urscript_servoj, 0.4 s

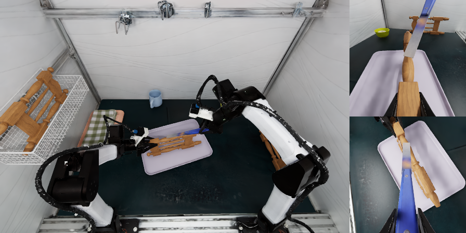R joints 25 105 112 -78 -27 -48, 328 -66 245, 6 53 -85, 98 -20 -5, 27. L joints 1 99 43 8 72 45, 339 152 124, 23 -95 -22, -97 -24 0, 26. Camera -58 59 795, 64 -1 -77, -2 -100 0
servoj([0.4291, 1.8376, 1.9497, -1.3592, -0.4695, -0.8338]) # right
rq_move(183) # right
servoj([0.0117, 1.7194, 0.7584, 0.1477, 1.2565, 0.7854]) # left
rq_move(184) # left

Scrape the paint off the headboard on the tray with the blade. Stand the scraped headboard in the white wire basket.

servoj([0.3543, 1.7395, 1.8170, -1.2725, -0.5804, -0.8988]) # right
rq_move(201) # right
rq_move(201) # left
